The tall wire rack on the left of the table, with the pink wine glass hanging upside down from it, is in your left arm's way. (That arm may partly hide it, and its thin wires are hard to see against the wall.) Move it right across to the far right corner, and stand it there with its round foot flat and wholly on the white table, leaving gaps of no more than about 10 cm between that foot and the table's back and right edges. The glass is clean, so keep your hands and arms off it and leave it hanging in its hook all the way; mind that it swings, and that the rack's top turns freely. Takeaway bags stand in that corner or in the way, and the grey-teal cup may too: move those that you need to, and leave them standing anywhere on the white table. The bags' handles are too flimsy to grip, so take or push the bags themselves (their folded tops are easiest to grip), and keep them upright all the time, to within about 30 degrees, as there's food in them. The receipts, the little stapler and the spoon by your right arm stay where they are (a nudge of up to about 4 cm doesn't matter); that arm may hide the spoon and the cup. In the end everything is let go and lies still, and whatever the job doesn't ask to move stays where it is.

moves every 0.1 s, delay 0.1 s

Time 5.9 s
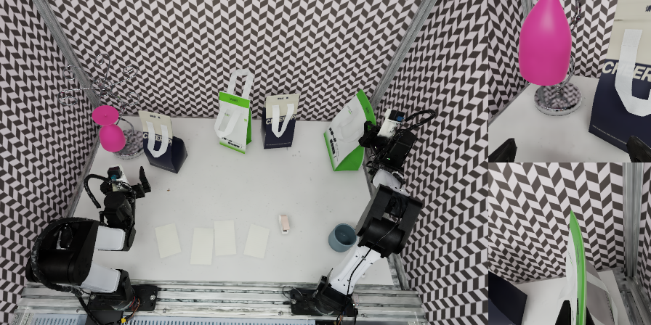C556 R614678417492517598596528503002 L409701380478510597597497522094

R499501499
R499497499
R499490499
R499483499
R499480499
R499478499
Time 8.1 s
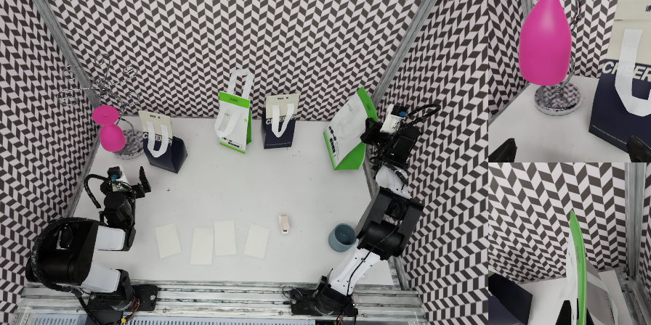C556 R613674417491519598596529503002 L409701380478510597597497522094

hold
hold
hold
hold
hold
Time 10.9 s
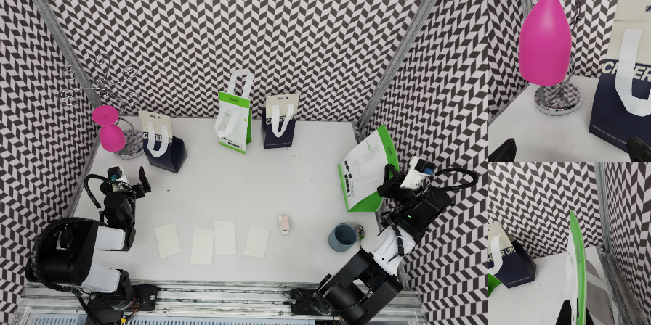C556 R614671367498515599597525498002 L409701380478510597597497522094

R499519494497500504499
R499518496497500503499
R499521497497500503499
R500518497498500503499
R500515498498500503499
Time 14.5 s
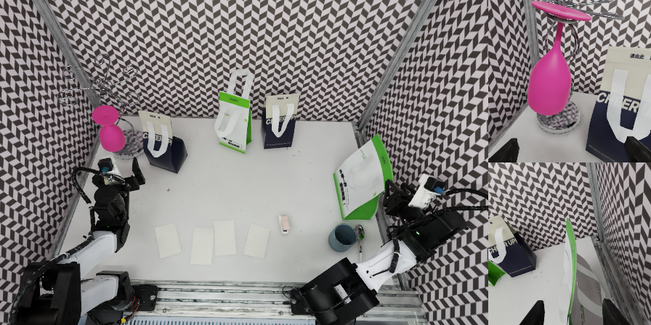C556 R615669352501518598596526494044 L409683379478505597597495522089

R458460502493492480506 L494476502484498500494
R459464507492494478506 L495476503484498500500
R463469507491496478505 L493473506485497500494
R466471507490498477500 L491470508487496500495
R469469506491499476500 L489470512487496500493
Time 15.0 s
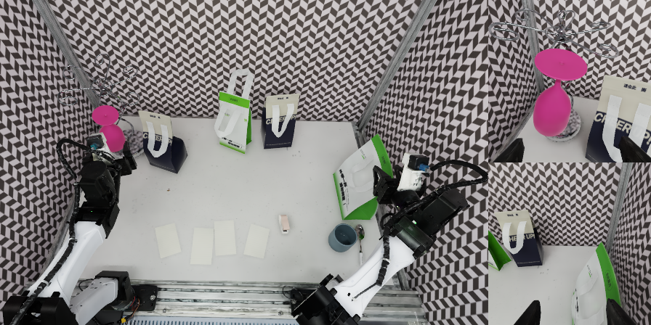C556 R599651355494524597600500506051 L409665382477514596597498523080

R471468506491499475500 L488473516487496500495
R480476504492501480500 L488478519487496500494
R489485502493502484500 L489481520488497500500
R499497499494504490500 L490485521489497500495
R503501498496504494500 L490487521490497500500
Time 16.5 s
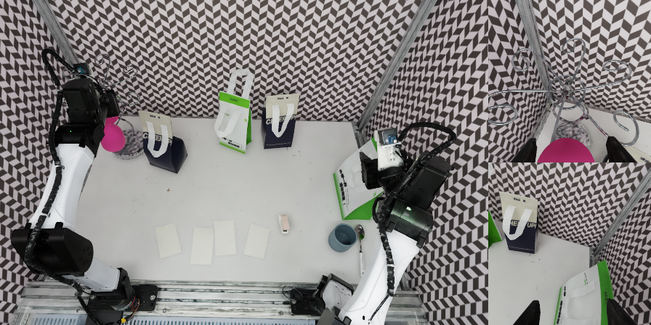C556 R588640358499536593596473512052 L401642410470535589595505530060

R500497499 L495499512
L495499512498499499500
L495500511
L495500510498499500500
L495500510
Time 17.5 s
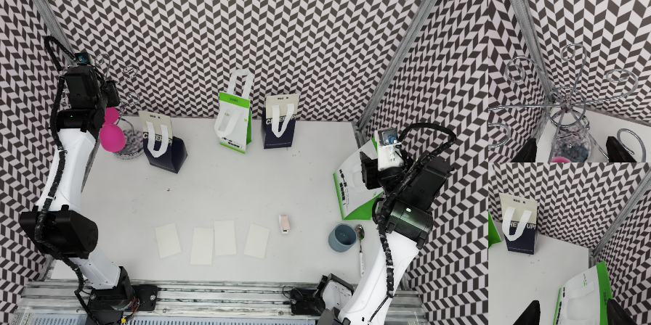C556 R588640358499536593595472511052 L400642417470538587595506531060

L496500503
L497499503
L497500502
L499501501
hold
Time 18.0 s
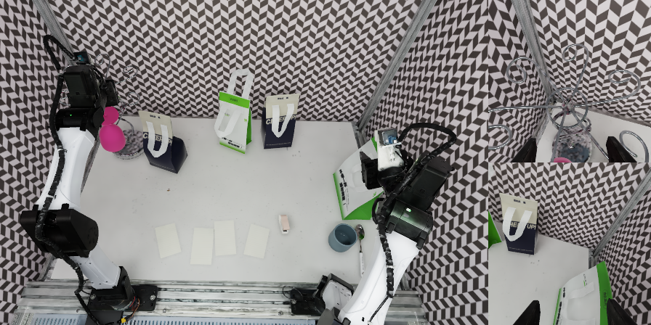C556 R588640358499535594595472512052 L399642417469539587595506531060

hold
hold
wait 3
L498501503
L497502506
L493506514
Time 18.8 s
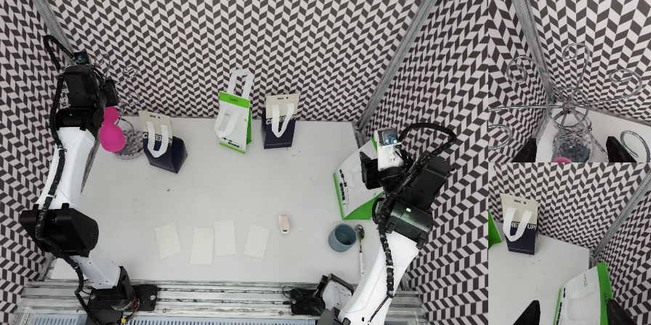C556 R588640358499535594595473512052 L398642417469539587595506531060

L490510520
L488512526
L488513528501501500500
L490509528
L492507527503502500500
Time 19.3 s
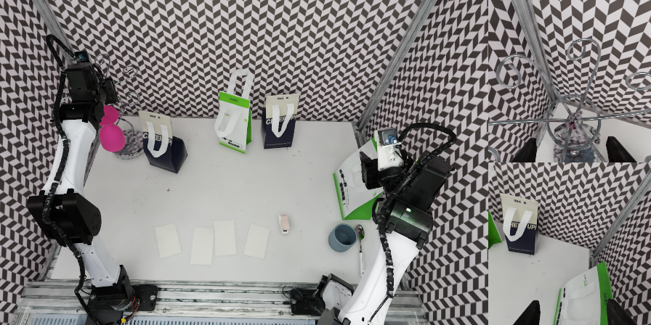C556 R588640358499535594595472512052 L394649426468542585594506533060

L496503521503502500500
L498500516503502501500
L500497510503502501491
L501494506503502501491
L500493504503501501495
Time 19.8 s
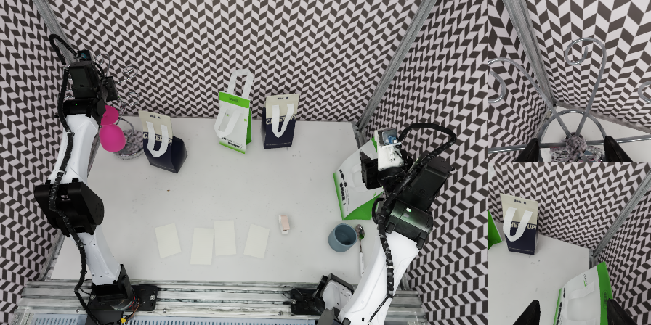C556 R588640358499535594595472512052 L392652432469542585595505532053

L500494503503501501500
L500495503
L500497503
L501498502502501501489
L501499502501501500489
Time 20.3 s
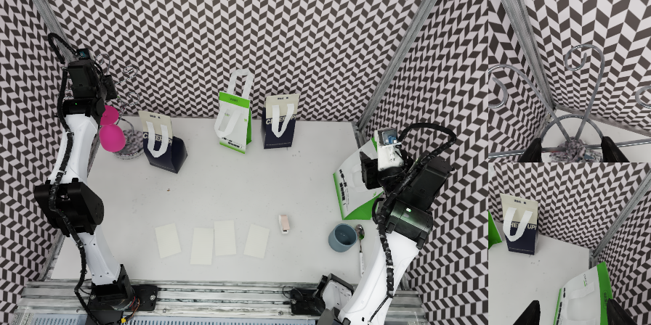C556 R588640358499535594595472512052 L392650433469540586595505532049

L500501501500500500494
L500503500
L500503500
L500503500
L500503500499500500489
L500503500499500500489
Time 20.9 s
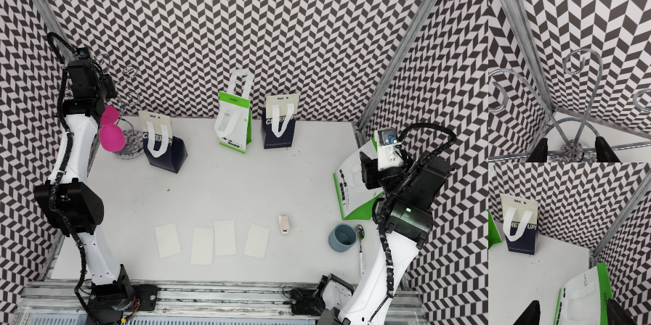C556 R588640358499535594595472512052 L392650433469539587595505531038

L500503500499500500494
L500503500
L500502500
L500502500
L500502499499500500470
L500501499499500500470
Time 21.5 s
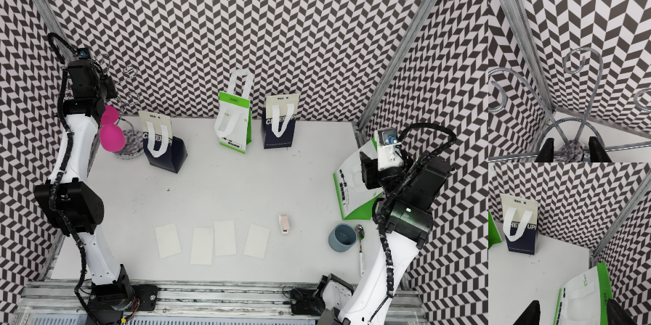C556 R588640358499535594595472512052 L392650433470539587595505531021

L500501499499500500488
L500501499500500500489
L500501499500500500489
L499497500501500500490
L499494501503500501490
L499489503504500501490
L498485504506500502490
L498479504506500502490
L498474503505500501490
L499470502504500501490
L499466500503500501490
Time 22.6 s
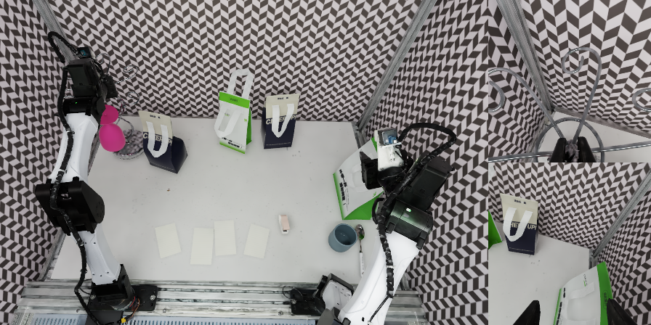C556 R588640358499535594595472512052 L392650434470540587595505530012

L500468496503500500490
L501469492502500500490
L501469491504500500490
L500468493506500501490
L500468495508500501490
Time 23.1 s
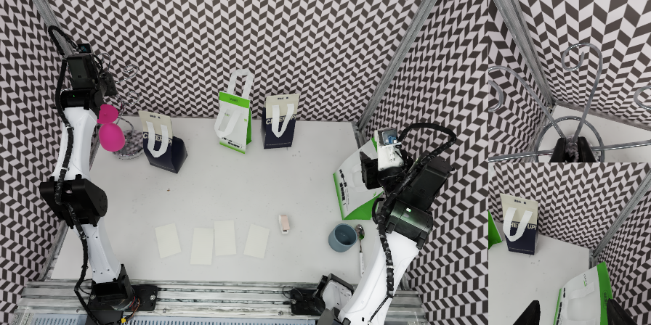C556 R588640358499535594595472512052 L392650434471546584595507530012

L500467497509500501490
L500467497509500501490
L500467497509500501490
L500468498509500501490
L500468499510499501490
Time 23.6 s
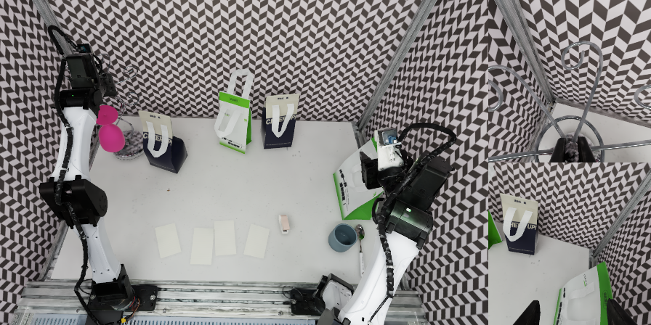C556 R588640358499535594595472512052 L392650433471548583595507530012

L499469500510499501490
L499470501510499501490
L499470501510499502490
L499472502510499502490
L499477502509499501490
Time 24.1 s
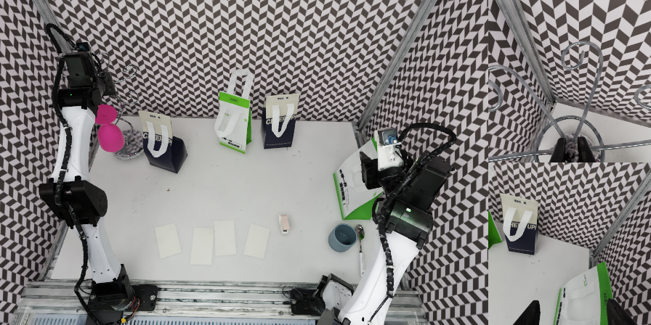C556 R588640358499535594595472512052 L392648433471547583595507530012

L499480502508499501490
L499482501507499501490
L499484500505499501490
L500488498504500501490
L500491497
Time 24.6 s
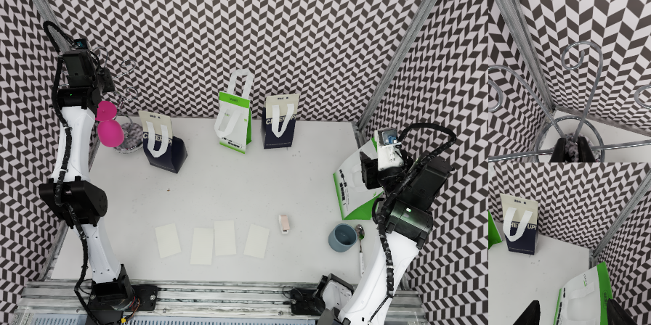C556 R588640358499535594595472512052 L392645434470543585595506530012

L500494497
L501496497
L501499498
L500502499
L500506500
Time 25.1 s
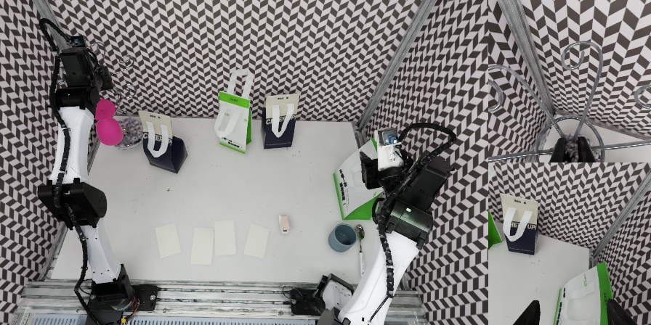C556 R588640358499535594595472512052 L392641433470540587595505531012

L500507501
L500506501
L500503501
L500502501
L500502501
L500502498
L499502496
L497502489499502500490
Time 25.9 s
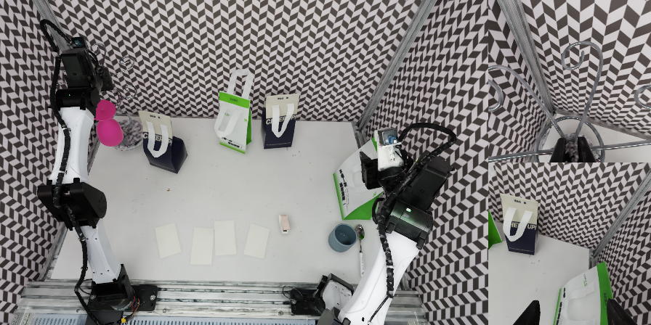C556 R588640358499535594595472512052 L392643433470540586595505530012

L496500482499503500490
L494496472500505500490
L494492467501507500490
L496490464501509500490
L498490465501510500490
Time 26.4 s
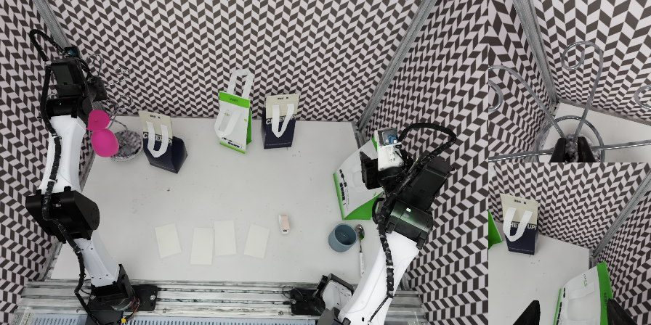C556 R588640358499535594595472512052 L389645423472544585596505528012

L502493466501511500490
L506498467500512500490
L510503468499512499490
L513505468498513499490
L516506469497513499490
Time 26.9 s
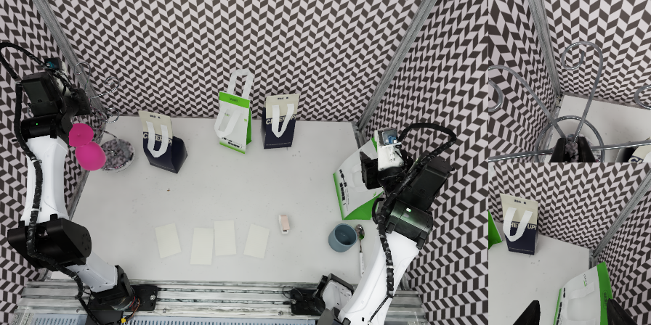C556 R588640358499535594595472512052 L386641406478543588597505522012

L519507468497513499490
L523509469497513498490
L526512469496513498490
L530515471495514497490
L533517474494514497490
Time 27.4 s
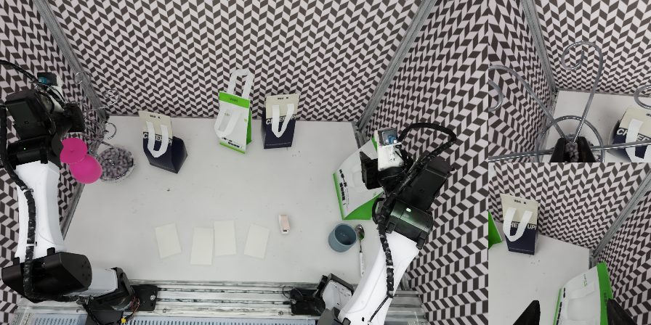C556 R588640358499535594595472512052 L391638391486540591599507513012

L535518477494514497490
L538519480494513497490
L541519483493513497490
L545519486493514497490
L545519489493513497490
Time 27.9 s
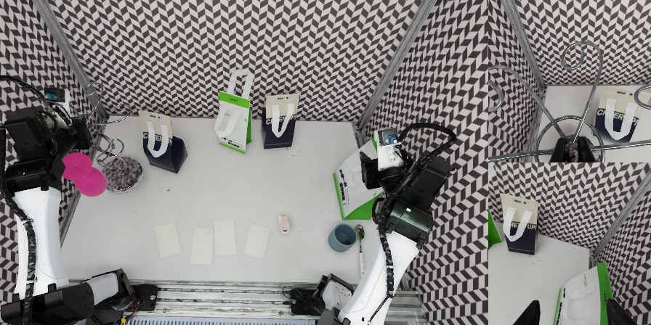C556 R588640358499535594595472512052 L402637379495539592600507502012

L543520491493512497490
L542521493493511497490
L540521495492509497490
L540520497492508498490
L540520499492508498490
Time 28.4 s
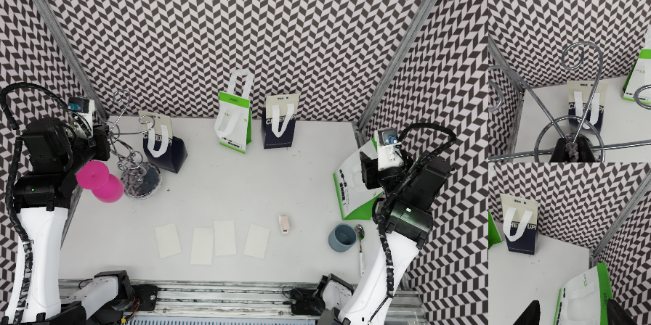C556 R588640358499535594595472512052 L419637372509539592599507487012

L539520500492507498490
L539520501492506499490
L539520503492506499490
L539520504493506500490
L539519506493505500490
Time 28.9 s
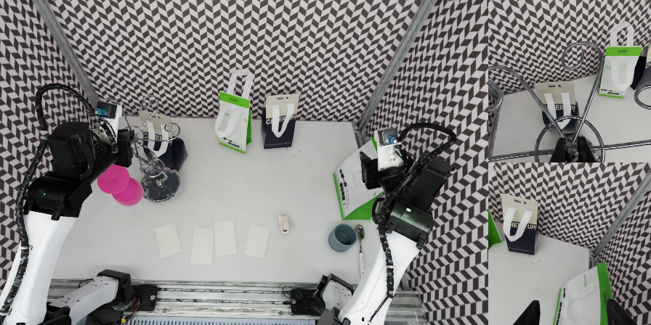C556 R588640358499535594595472512052 L435637369521539590597506475012

L540520508493505501490
L541519510493505501490
L542519513493505501490
L543516515494505501490
L543511515496505501490
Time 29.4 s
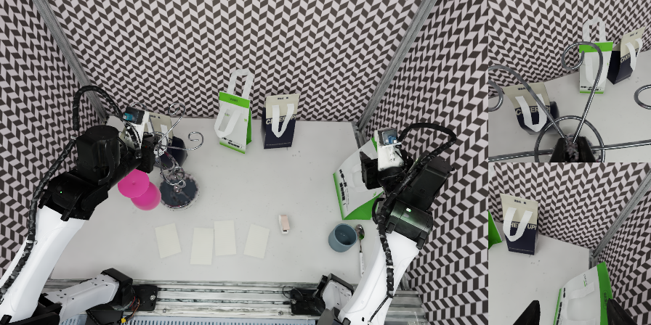C556 R588640358499535594595472512052 L451640366530542585593506464012

L544505516498505500490
L545500516499505500490
L546499516500505499490
L547500516500505499490
L547502515499506500490
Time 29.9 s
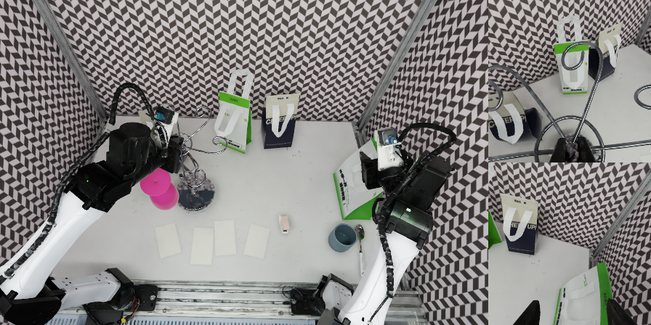C556 R588640358499535594595472512052 L466641368538544581589506455012

L547504515499506500490
L548505515498506501490
L548506515498506501490
L549506515498506501490
L549507514499507500490
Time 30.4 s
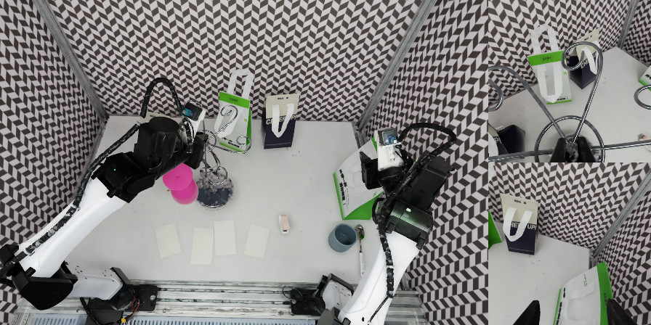C556 R588640358499535594595472512052 L482640370546544577585506447012

L549507514499507500490
L550507514499507501490
L552506514498508501490
L553507512498509501490
L553508511498510501490
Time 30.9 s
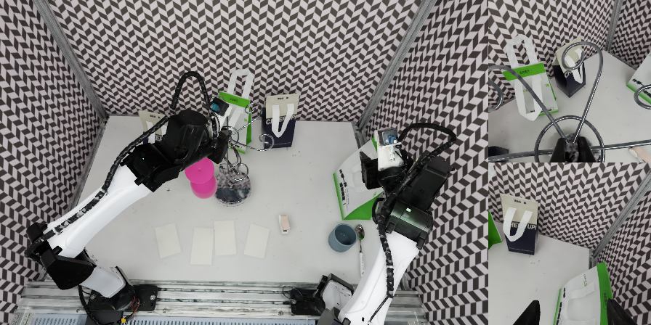C556 R588640358499535594595472512052 L498640374551543574580505441012

L553511510498510501490
L553513509498511502490
L553514509498511503490
L554514509497511503490
L553515508497511503490
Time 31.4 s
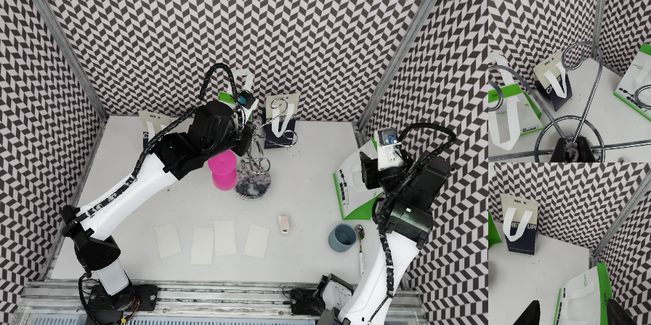C556 R588640358499535594595472512052 L514638378559541570575505434012

L548521505497511504490
L543527503496510505490
L532529500495508506490
L526534499495507506490
L521536498495506506490
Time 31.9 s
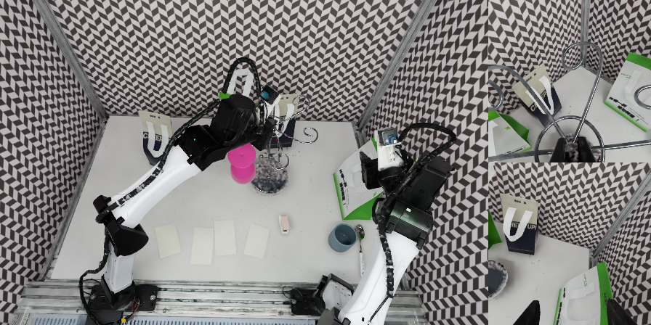C556 R588640358499535594595472512052 L527638381564540565570504429012

L520536498496506505490
L519538499496505505490
L518537499497505504490
L516532497497505503490
L515525497498504501490
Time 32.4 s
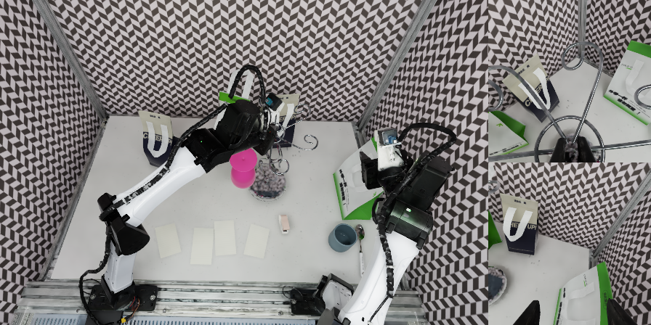C556 R588640358499535594595472512052 L529646381564544563568505427012

L513515496499504500490
L512510495500504499490
L510510494500504499490
L509510494499504500490
L508510493498504501490
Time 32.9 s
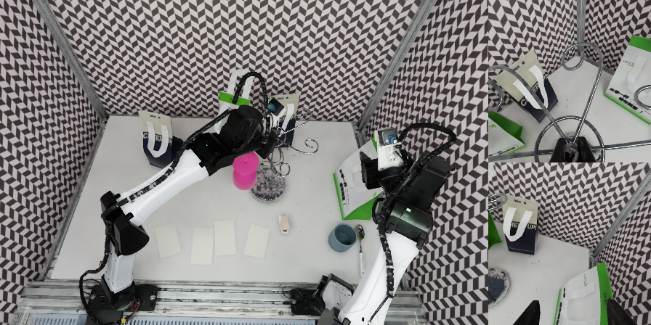C556 R588640358499535594595472512052 L530650382564544563568506427012

L508511493498504502490
L508511493498503502490
L508511493498503502490
L508511493498503501490
L507511494498503501490
L505510495497503501490
L503510496497502502490
